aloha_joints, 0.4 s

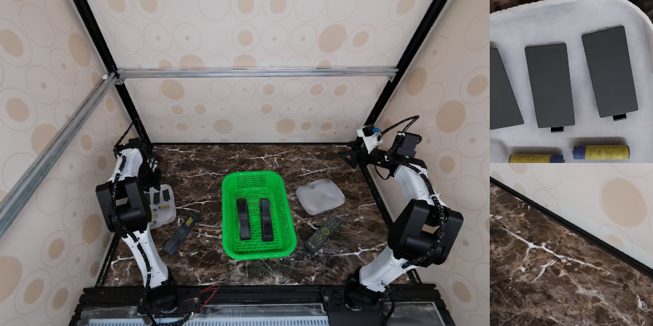R joints -22 97 81 -23 -57 -35, 455 -339 274, 71 62 -34, 66 -75 0, 75. L joints 18 119 102 -69 0 12, 393 434 102, 6 2 -100, 11 -99 -1, 39. Camera -129 65 881, 65 -1 -76, -1 -100 1
[0.317, 2.078, 1.774, -1.209, -0.006, 0.207, 0.42, -0.392, 1.693, 1.415, -0.408, -1.000, -0.615, 0.81]

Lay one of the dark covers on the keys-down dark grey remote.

[0.342, 2.160, 1.852, -1.226, -0.013, 0.136, 0.43, -0.392, 1.693, 1.415, -0.408, -1.000, -0.615, 0.80]
